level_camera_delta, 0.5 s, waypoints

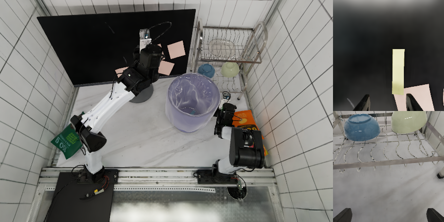R 315 870 527, 13 42 90, 99 1 -15, 93. L -92 519 594, -21 15 97, 98 5 20, 43. Camera 955, 0 88 48, 100 0 0

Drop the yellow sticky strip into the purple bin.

R500500500 L512509519500504501501
